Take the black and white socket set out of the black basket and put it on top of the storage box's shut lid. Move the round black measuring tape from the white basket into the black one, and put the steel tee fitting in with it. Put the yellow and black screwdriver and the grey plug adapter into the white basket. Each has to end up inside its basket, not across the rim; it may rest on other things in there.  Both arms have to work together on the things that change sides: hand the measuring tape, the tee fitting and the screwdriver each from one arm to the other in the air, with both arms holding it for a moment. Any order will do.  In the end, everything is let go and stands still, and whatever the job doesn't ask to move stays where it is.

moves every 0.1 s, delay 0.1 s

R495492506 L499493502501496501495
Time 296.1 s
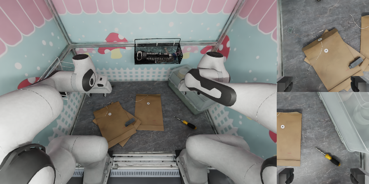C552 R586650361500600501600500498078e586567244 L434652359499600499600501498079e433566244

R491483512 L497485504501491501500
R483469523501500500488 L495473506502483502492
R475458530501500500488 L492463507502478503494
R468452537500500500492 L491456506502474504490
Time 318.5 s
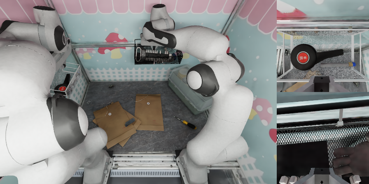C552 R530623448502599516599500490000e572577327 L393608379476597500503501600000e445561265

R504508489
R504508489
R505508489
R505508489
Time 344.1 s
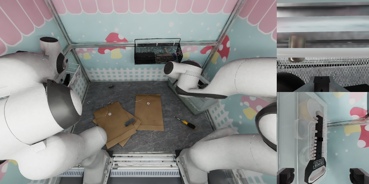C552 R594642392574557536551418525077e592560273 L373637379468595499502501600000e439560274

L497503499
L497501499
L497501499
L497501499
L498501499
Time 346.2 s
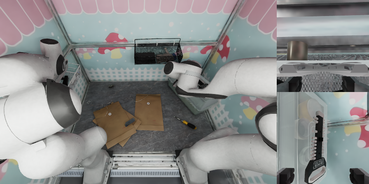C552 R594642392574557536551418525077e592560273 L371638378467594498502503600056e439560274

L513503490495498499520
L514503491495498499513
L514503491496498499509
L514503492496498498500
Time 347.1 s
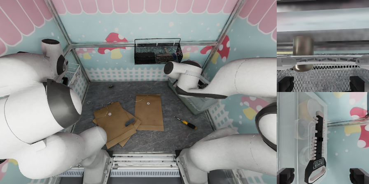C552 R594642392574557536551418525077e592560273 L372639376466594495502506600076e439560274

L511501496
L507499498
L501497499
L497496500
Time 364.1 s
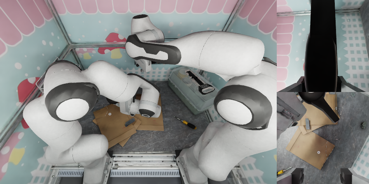C552 R502622390500600500453500588050e574562294 L461651350404494527494600500026e450564299

R502500498 L521469530503527501490
R502500498 L520467529504527502490
R502500498 L519466529504528503490
R502500498 L516467527504526503490
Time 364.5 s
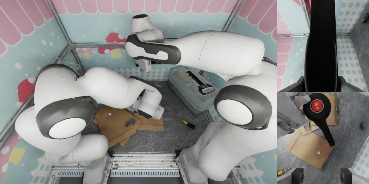C552 R502622390500600500452500588050e574562294 L471651362415501552500600498026e451562289

R502500498 L509468518505519503490
R502501498 L506468515505515504490
R502502498 L505470513505514504490
R502502498 L504471513505513503490
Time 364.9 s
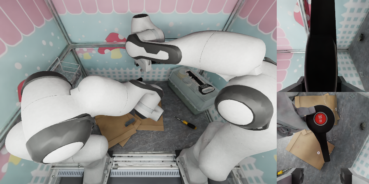C552 R502621390500600500452500588050e574562294 L477649369428504569502600497026e451561279

R501502499 L503472510505511503490
L500472507505509503490
L500471504505508504490
L500471504506507504490
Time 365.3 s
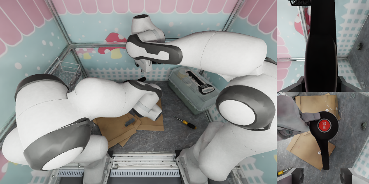C552 R503622389500600500452500588050e575561293 L479649373435506576503600495026e451561276

L499471503506507504490
L500471504506507503490
L499472503506507503490
L497472501506505504490
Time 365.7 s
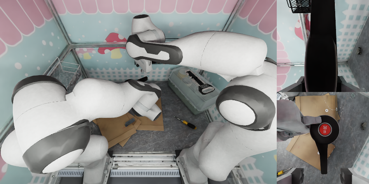C552 R503622389499600500452500588050e575561293 L481648376440506580503600495026e451561275

L495472498506503504490
L494472496506502504490
L494472496506502504490
L494472496506501504490
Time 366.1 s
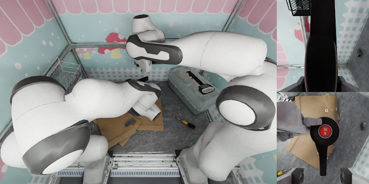C552 R503622389499600500452500588050e575561293 L482648377442507581504600494026e450561274

L493472496506501504490
L494472497507501503490
L496473497507501502490
L498474498507501502490
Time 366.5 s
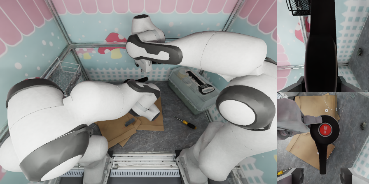C552 R503622389499600500452500588050e575561293 L481647376443506582501600494026e450562271

L499478499506500501490
L500483500505500500490
L500490501503500500490
L500497501
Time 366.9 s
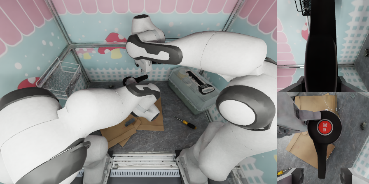C552 R503622389499600500452500588050e575561293 L480641375443500582500600499026e450562265

hold
L500504501
L500504501
L501503502
L501503502
L501503502
L501503502
L501503502
L501503502
R501511500499500501500 L501503502
R501523500499500502500 L501502502
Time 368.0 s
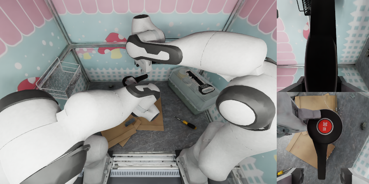C552 R503622389499600500453500588050e575561293 L480641375443500582499600500026e450562264

R502535500498501504500 L501501502
R501540499497501505500 L501499502
R501537498497500505500 L501498502
R499531499497499504500 L501498501
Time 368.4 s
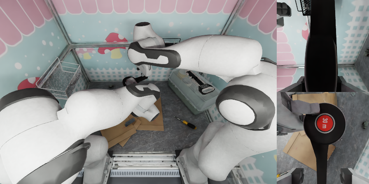C552 R503631389497600500454499589050e575561293 L480642375443500582500600499026e450562265

R498525499498498503500
R496520500498498503500
R496515502498498502500
R495514502498498502500
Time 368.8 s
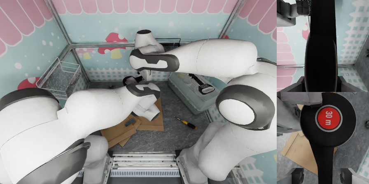C552 R504638388496600499455499589050e575561293 L481641376443501582500600499026e450562265

R495513503498498502500
R495513504498497502500
R495514504498497502500
R495514504499497502500
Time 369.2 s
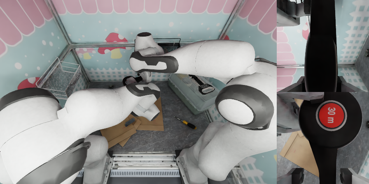C552 R504641388496600499455499589050e575562294 L480641376443500582500600500026e450562265

R495513504499498502500
R495510504499498502500
R495507504498498501500
R495505504498498501500
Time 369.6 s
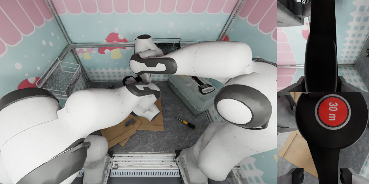C552 R504643388495600499455498589050e574562294 L480641376443500582500600500026e450562265

R495504504498498501500
R495504504498498501500
R495503504498498501500
R496503504
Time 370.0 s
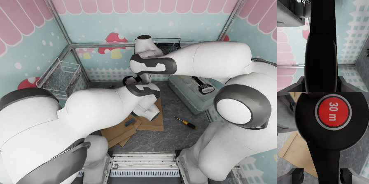C552 R504644388495600499455499589050e574562294 L480641376443500582500600500026e450562265

R497501505
R497499505
R498498504
R499498502
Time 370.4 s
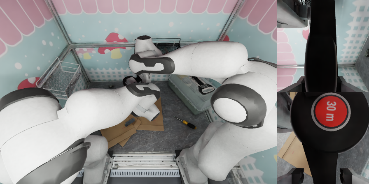C552 R503645389494600498454499589050e573562295 L481641376443500582500600500026e450562265

hold
R501499499
R502499498
R502499498
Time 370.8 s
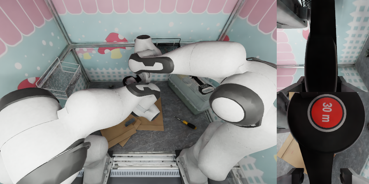C552 R502644389494600498453499588050e572562295 L481641376443500582500600500026e450562265

R501499499
R501499499
R501499499500500501460
R501500499500500501460
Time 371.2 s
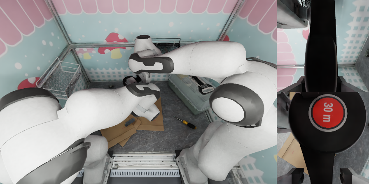C552 R502644389495600498453500588042e572562295 L481641376443500582500600500026e450562265

R501500499500500501466
R501500499500500500476
R501500499500500500476
R501500499500500500476
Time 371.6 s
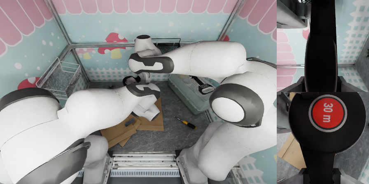C552 R502644389495600497453500588025e572562295 L481641376443500582500600500026e450562265

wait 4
L500500500500500500532
L500500500500500500532
L500500500500500500531
L500502500499500500510
R499498500 L499503500
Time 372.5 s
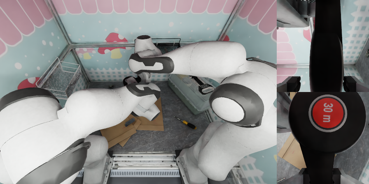C552 R503645389495600497454500589025e572562296 L481641376443499582500600501058e450562265

R499497500 L499503500
R499497500 L499503500
R499497500 L506503491
R499497500 L512503481
R499497500 L520504470
R499497500 L525504461
R501489500502501500490 L519517469494500497500
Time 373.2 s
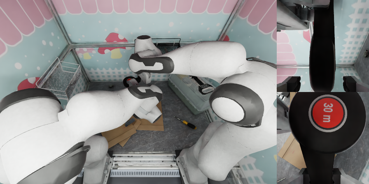C552 R503645389495600497453500589025e572562295 L484642372444500583500600500058e451562265

R504480501504503499490 L511531481490500495500
R506476502505505498490 L502539493487500494500
R511466502507507495490 L493547502485500493500
R515459503508510493490 L489552507483500491500
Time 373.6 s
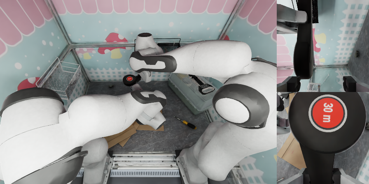C552 R503640389493600500455497589025e574562294 L489648366446507584503600494058e450562266

R517454503509511492490 L486553510483500491500
R512465501507509494490 L489538509488500493500
R512465501508509494490 L487532511488501493500
R513464503508510493490 L485529512487502493500
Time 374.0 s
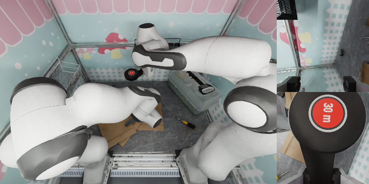C552 R508628390497600506461493592025e579561291 L486661368447523582509597479058e450561273

R515460504510512492490 L482529514486502492500
R511467504508510493490 L484521511489502494500
R513466509509511493490 L481518513488502495500
R516466515510512492490 L480516514487503495500
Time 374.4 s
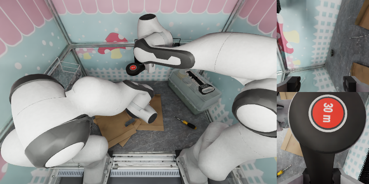C552 R511618391502599513468488594025e582560288 L481669372450536579517593468058e449561277

R519463521512514491490 L476517517485504494500
R515472518509511492490 L480511513488503495500
R516475524510512492490 L478510513488503495500
R517479532510513491490 L478509513487504495500
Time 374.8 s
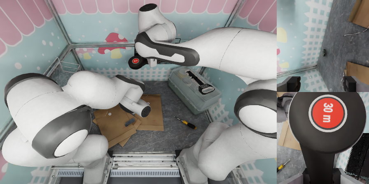C552 R516608395508598520476482595025e583560288 L475674377454549574522587456058e448561279

R519479540512514491490 L476511515485505494500
R513486534509512492490 L481508512489504496500
R511491540509512492490 L480509513489504495500
R511494545510512491490 L481511513488504494500
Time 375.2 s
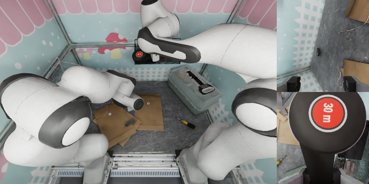C552 R522602402514595527484475596025e582560289 L468677381458559568526580446058e446561282

R513495553511514490490 L480513516485505493500
R510497546509511491490 L484510515488504494500
R510499549509511492490 L483511518487504493500
R510500552510512492490 L483512520486505493500
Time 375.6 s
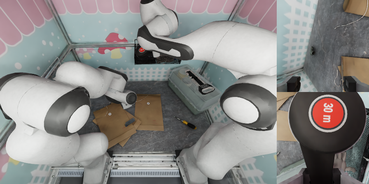C552 R526600411522592532491470595025e578561293 L462680384462569562529572437058e443560286

R512500556511512492490 L481514522485505492500
R510508558510511492490 L476516525483505490500
R507517558509509493490 L474517527481504489500
R504521552508508494490 L478515526483504489500
